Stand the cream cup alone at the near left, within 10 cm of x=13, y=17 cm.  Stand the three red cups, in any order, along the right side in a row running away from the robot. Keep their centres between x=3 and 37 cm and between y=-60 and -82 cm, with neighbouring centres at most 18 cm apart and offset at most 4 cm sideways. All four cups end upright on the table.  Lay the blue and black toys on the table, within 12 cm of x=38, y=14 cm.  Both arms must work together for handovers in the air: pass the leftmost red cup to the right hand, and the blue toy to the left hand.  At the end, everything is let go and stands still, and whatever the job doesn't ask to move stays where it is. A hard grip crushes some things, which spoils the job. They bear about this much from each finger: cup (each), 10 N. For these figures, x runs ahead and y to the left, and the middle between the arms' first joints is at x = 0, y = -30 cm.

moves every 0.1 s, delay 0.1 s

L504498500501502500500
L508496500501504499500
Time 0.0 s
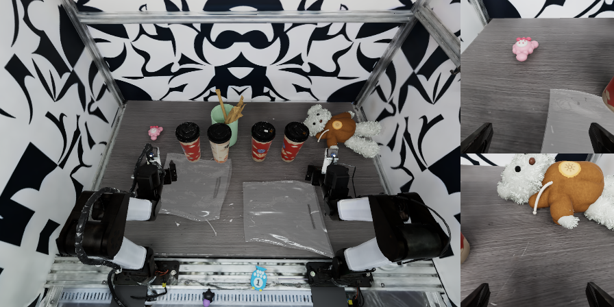C558 R589701365519547587598489485089 L431700368488543590599507510089

L519490501502510498500
L529484501504516497500
L538478501506521497500
L541477501506522497500
L537481500505520498500
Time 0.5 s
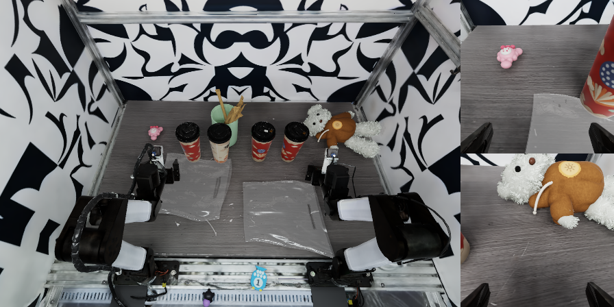C558 R589701365519547587598489485089 L440695368505539592600502493089

L532484500504518498500
L527485501504515499500
L524485501504513499500
L521484502504511499500
L518483504505510499500
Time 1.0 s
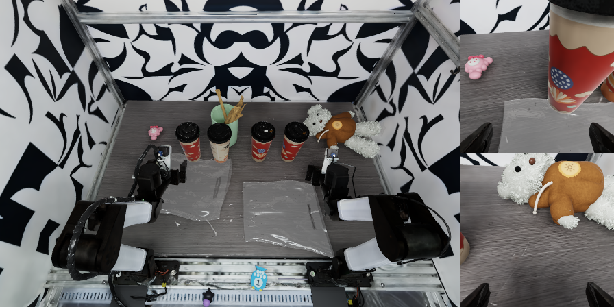C558 R589701365519547587598489485089 L447693367519538591598500480089

L515482505505508499500
L515482505505508499500
L515482505505508500500
L515481505506508500500
L512482505505506500500
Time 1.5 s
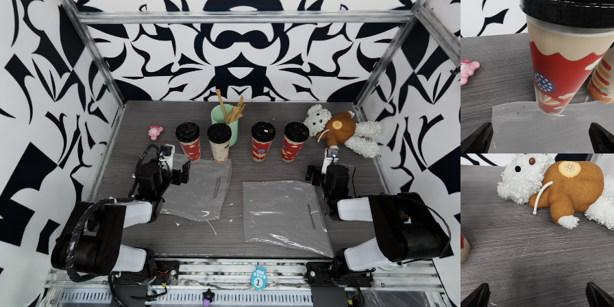C558 R589701365519547587598489485089 L451692367526537589596499473089

L509484505505505500500
L507484505505503500500
L506485505505503500500
L505485505505503500500
L505485505505503500500
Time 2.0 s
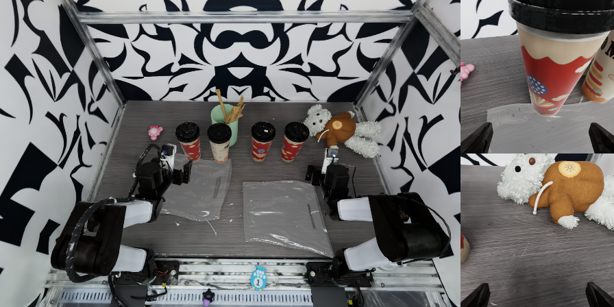C558 R589701365519547587598489485089 L452691368528536589596498470089

L504486504504502500500
L503490503503501500500
L502495501
hold
hold
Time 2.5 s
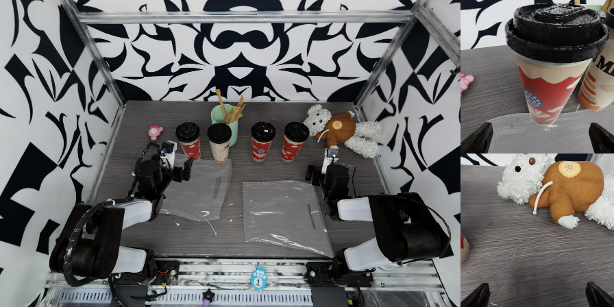C558 R589701365519547587598489485089 L453688369530533590595499469089

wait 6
L503497502
L507493504500501500500
L510491512
L509491518501501500500
L507497520
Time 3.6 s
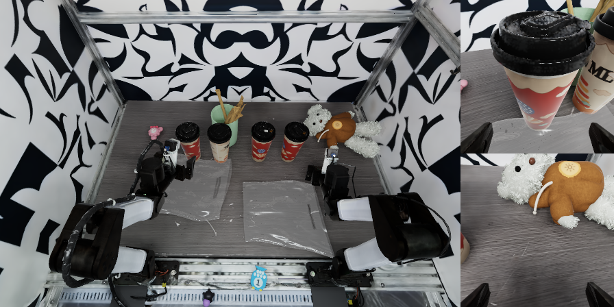C558 R589701365519547587598489485089 L458683372533530589594500465089

L504506520
L504510518497499501500
L504508518
L502505513
L501506512499499500500
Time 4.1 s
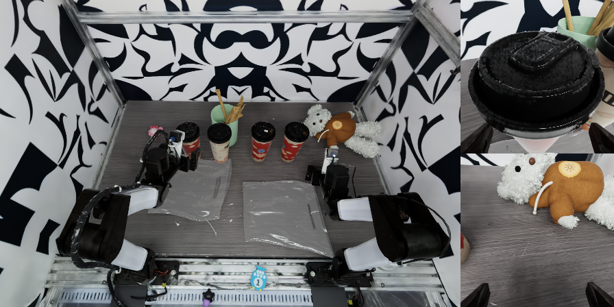C558 R589701365519547587598489485089 L460684378534532589593500464089

L500506511
L500507512
L500506511
L500505510
L501504511499499500500
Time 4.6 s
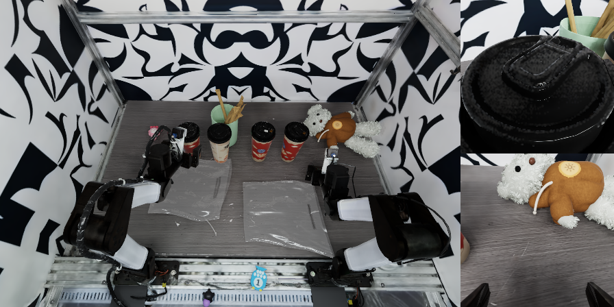C558 R589701365519547587598489485089 L461685382534532588593500464089

L501504511
L500504509
L499507505
L499509502
L499509502
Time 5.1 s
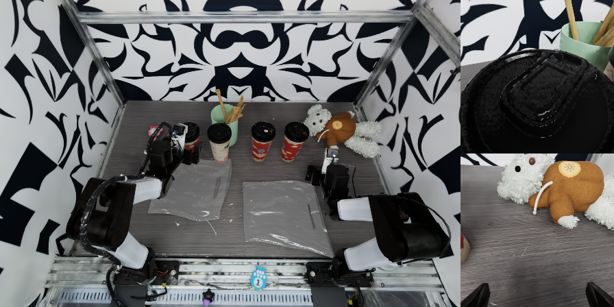C558 R589701365519547587598489485089 L462684384534531589593500464089

L499509502
L498507502
L498503501
hold
hold
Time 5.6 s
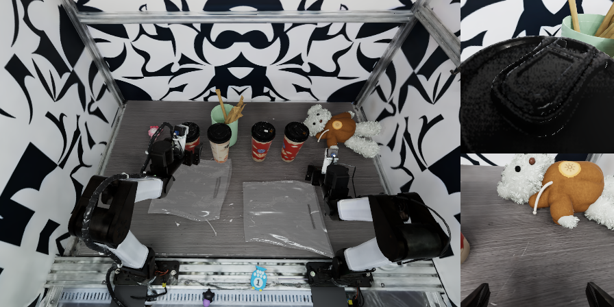C558 R589701365519547587598489485089 L462686384534533588593500464089

hold
L499500501500500500487
L499500500500500500487
L500500500500500500493
hold
hold
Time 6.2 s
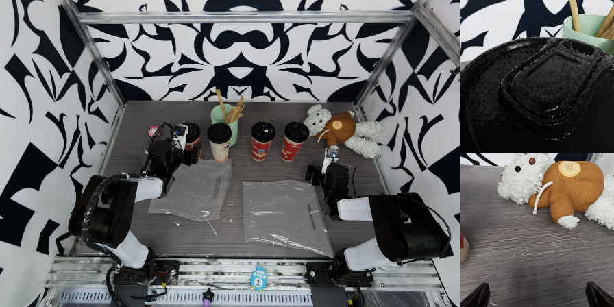C558 R589701365519547587598489485089 L462686384533533588594500465077

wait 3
L500496500
L500491500
L500479500
L500468499
L499465499
L500466499
L500479499
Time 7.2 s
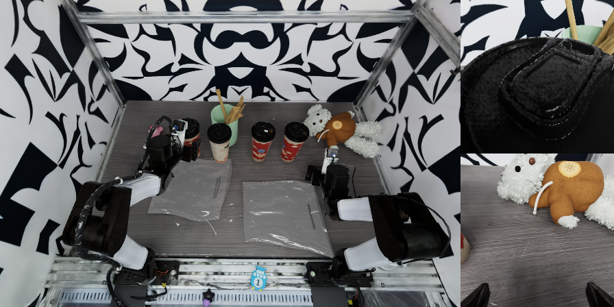C558 R589701365519547586598489485089 L462678385533533588594500465077

L500490498
L499492498
L500489499
L500487500503500499500
L500486500504500499500
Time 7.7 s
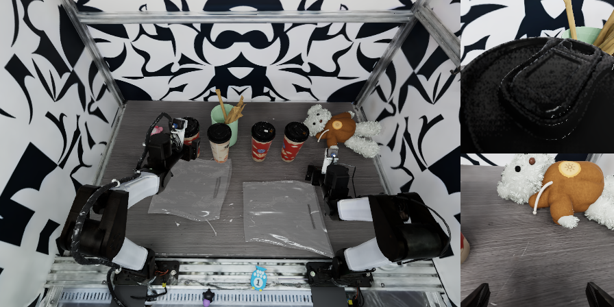C558 R589701365519547586598489485089 L462679384533536587594499465077

L500486500504500499500
L500488500503500499500
L500493501
L500497501
hold
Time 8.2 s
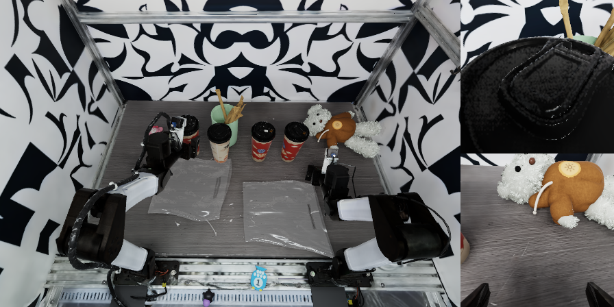C558 R589701365519547586598489485089 L462676384533533588594500465077

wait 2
R497498498501498501500 L502499497500503500500
R493496497501496501500 L503499494500505500500
R484491492503490502500 L509497486500511500500
R476484489505485504500 L513496478500517500500
R468478486507480505500 L516498469499523501500
R462476485508476506500 L518503463498527502500
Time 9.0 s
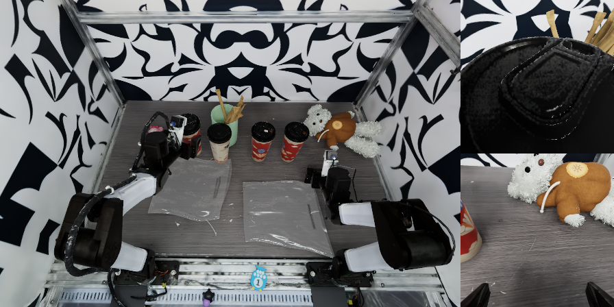C558 R584697362506543590600494496089 L465669380546529584588499452077

R458478483507474506500 L522509459496530503500
R456480482507472506500 L526512457496532503500
R456481481506472506500 L528513456495532503500
R456482480506471506500 L529511456495532502500
R456481479506471506500 L530508457496532502500
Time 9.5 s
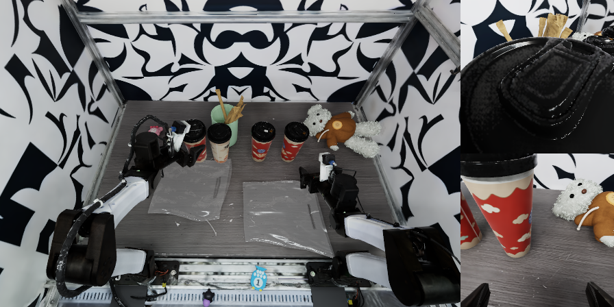C558 R570688356475532591597501526089 L473668368571531564567500426077

R457482478506471506500 L531504459497532501500
R458482477506471506500 L534499461498532500500
R458482476507471506500 L536496461499533500500
R458480476507471507500 L540498460498533500500
R458477475509471507500 L543500460497533500500
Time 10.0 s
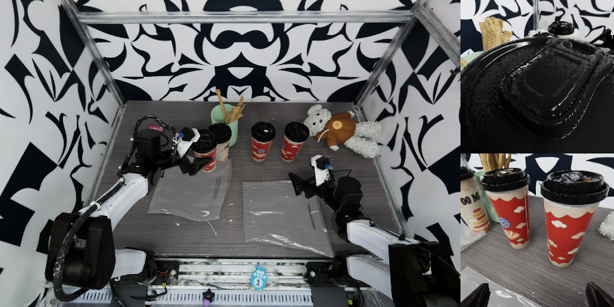C558 R558683351448524582585505552089 L483664358586530540541502409077

R458475475510471507500 L544505463495532501500
R459474476510472507500 L544507465494530501500
R469480481507478505500 L532509472494523500500
R471480483507480505500 L531508473494522500500
R472477484507481506500 L533507475494522500500
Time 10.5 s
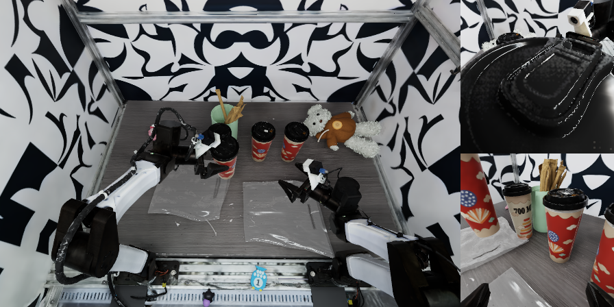C558 R545677343424513564565505576089 L500662349594532510509503400077

R472477485507481506500 L536505477495521500500
R475477487507483505500 L533506478495519500500
R480478490506486505500 L526507481494516500500
R483481491505488504500 L522508484494514500500
R486484493504490504500 L518508486494512500500
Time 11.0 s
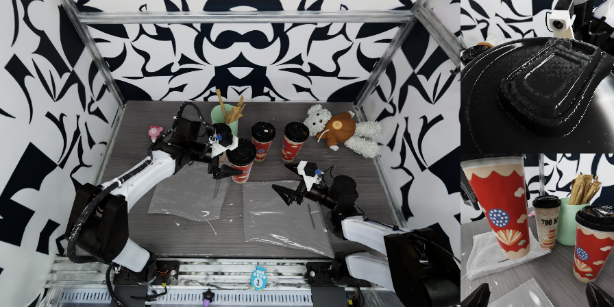C558 R538673340415507552552504585089 L511660345595532494492504400077

R487486494504492503500 L515509486494511501500
R489487495503493503500 L512509487494510501500
R492488497503495502500 L508509488494508500500
R493489498502495502500 L507510487493508500500
R492490497502495502500 L508510487493508500500
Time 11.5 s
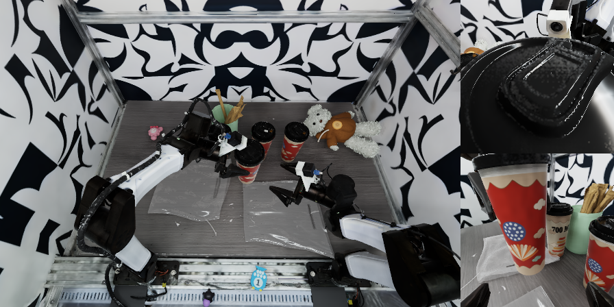C558 R535670338412504547547502588089 L515659344594532488486504401077

R491491497502494502500 L510509488494509500500
R491491496502494502500 L511509488494509500500
R493491498502495502500 L507509489494507500500
R495491498502497502500 L504510489494506500500
R496492499501497501500 L502510489493505500500
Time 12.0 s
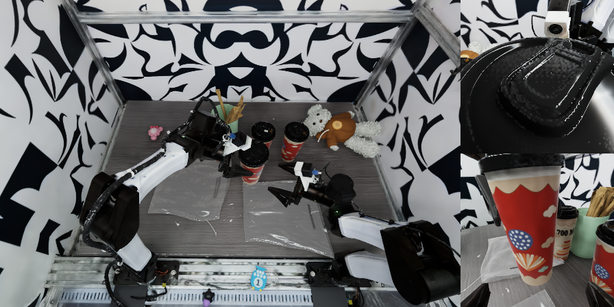C558 R533670337410502543543502590089 L518659343593532484482504402077

R496493499 L502510490494505500500
R496493500 L502510490494505500500
R497494500 L502510490494505500500
R497496499 L501509491494504500500
R498499499 L500506494496503500500
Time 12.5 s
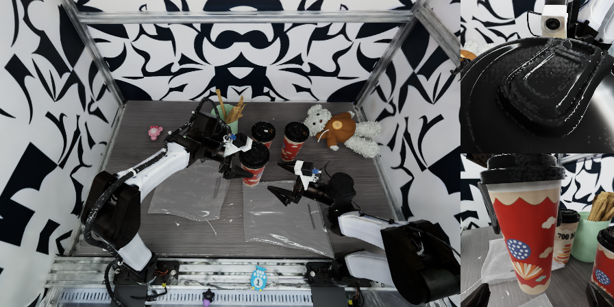C558 R533668337409501542542501591089 L519661341593532480479500402077

L499503496497502500500
L499503497
L500502499
hold
hold
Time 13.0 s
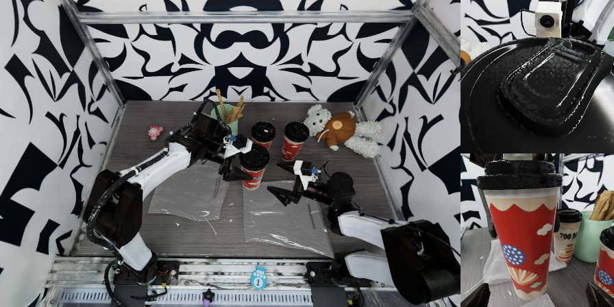C558 R532668337409502541541502591089 L519661340592531478478498403077

hold
R495498500501498501500
R489498501501496500500
R480498503501493500500
R475500505500492500500
R482503504500494500500
R485503504500495500500
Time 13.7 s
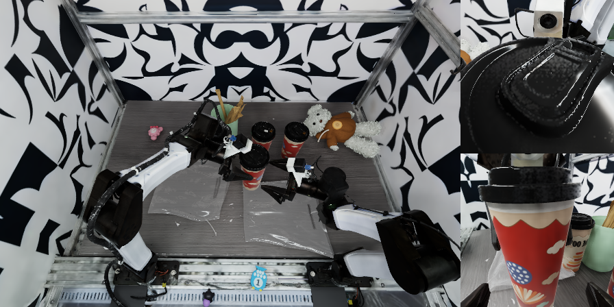C558 R525667338406502533533502594089 L519662340592531478478498403077

R486502504501496500500
R488501503501496500500
R488502503501496500500
R490503503
R489503503501497500500
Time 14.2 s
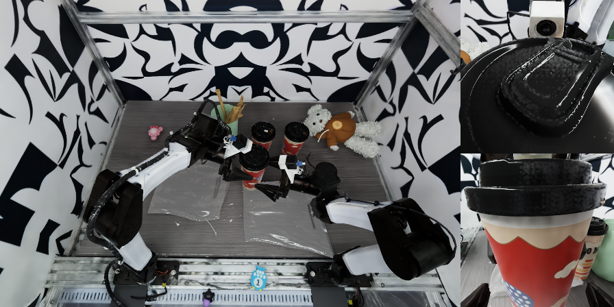C558 R520667339404501527527502596089 L519662340592531478478498403077

R491504503
R493503504501498500500
R493503503
R492503503500498500500
R493504502
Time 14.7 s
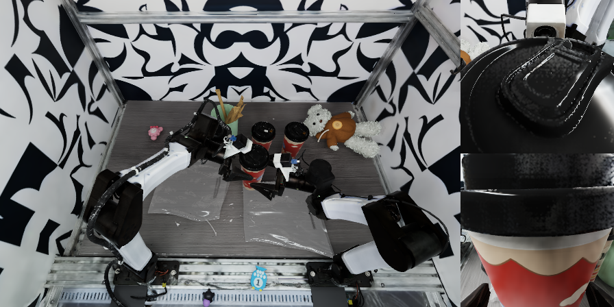C558 R517667339403501524524502597089 L519662340592531478478498403077

R495504503
R498505502
R499504502
R500505502
R500505502
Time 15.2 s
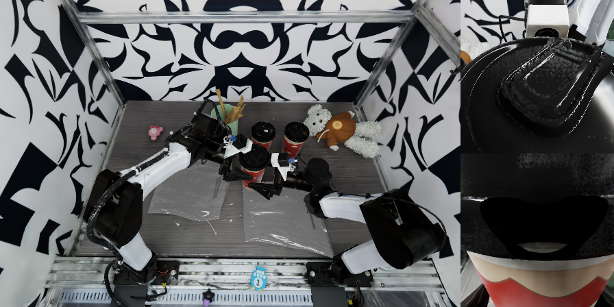C558 R515667340403501523523502597089 L519661340592531478478498403077

R500504502
R500502502
hold
hold
hold
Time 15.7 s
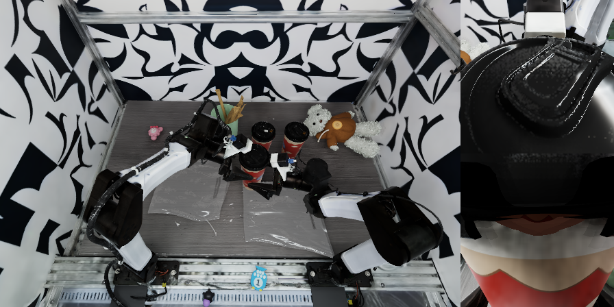C558 R515668340403501523523502597089 L519661340592531478478498403077

hold
R501500502
R501500503
R501500503500499500481
R501500502500500500481
R501501500500499500490
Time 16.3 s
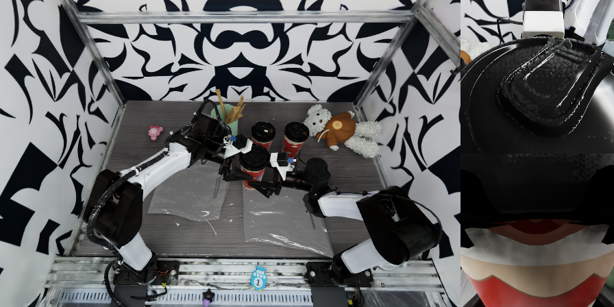C558 R515668341403501523523502597072 L519662340592531478478498403077

hold
hold
hold
hold
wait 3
L499500501501500500512
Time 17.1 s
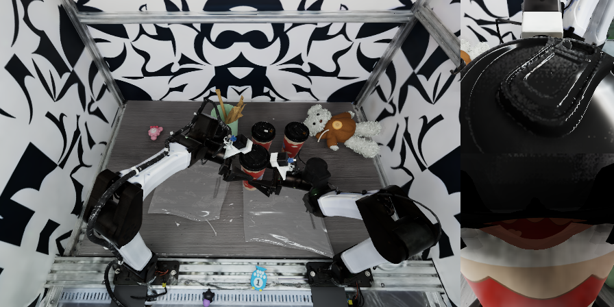C558 R515668340403501522523502597072 L519662340592531478477498403077

L499500501501500500512
L499500501500500500507
hold
R500500502
R500500502
R505500501 L497499501500499500500
R510500500 L495499501
R518500499500503500500 L491499501500498500500
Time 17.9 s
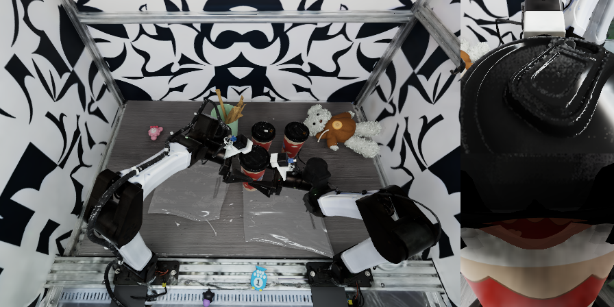C558 R516668341402501522522502598072 L519662340592531478477498403088

R523500496 L486499502500497500500
R525499498501506500500 L482499503500496500500
R525497502502510500500 L480495502501495500500
R528500507502517500500 L478489501502494499500
R532502513501522500500 L476483500502493499500
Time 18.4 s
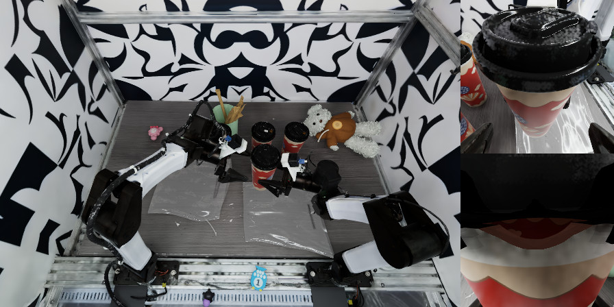C558 R525669341405502531531503595072 L513664342593532482483496402088

R535503519501526500500 L474481502502492499500
R537501522502528499500 L474482503502490499500
R538501523502530499500 L476490504500488500500
R539501523502530499500 L479496505500486500500
R541503522502531499500 L483499509501484500500
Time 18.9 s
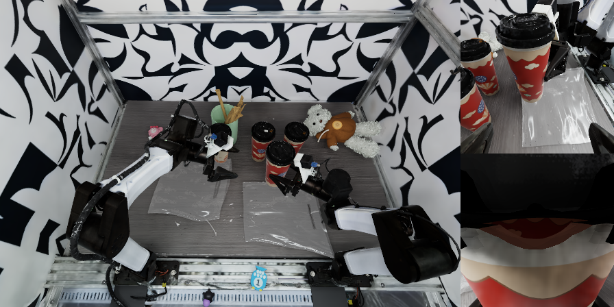C558 R540672349422504562563503578072 L504662344594533495496496400088

R543504522502531499500 L486501512502483499500
R544502520502531499500 L487500515503482499500
R545498519503531500500 L488499517503482498500
R547496516504532500500 L488498518504481498500
R548497515504532499500 L488497518505480498500
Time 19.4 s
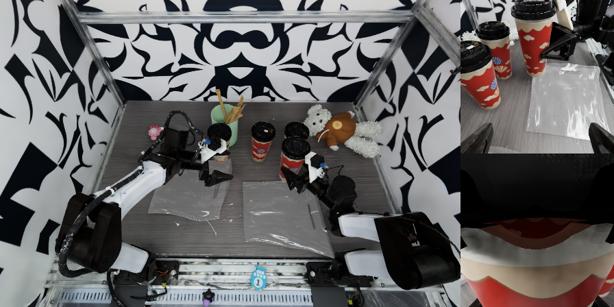C558 R553676355445507584584503554072 L500668347593534511513495401088

R549497513503532500500 L487496518505480498500
R550495512503532500500 L487495519505480498500
R551495509504532500500 L487495520505480498500
R552495507504532500500 L486496520505480498500
R552495505503532500500 L486496519505480498500
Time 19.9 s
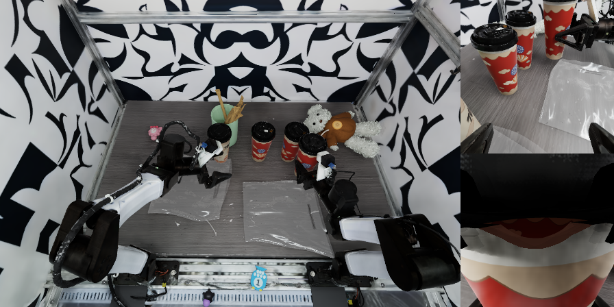C558 R568677359478508597598500522072 L496674351589536530533495406088

R552497505502533501500 L486495518505480498500
R552499503502533501500 L486494518506480498500
R552500502502533501500 L487494518506480497500
R551497501503533500500 L486494518506479497500
R551493501504532500500 L488494517506480497500
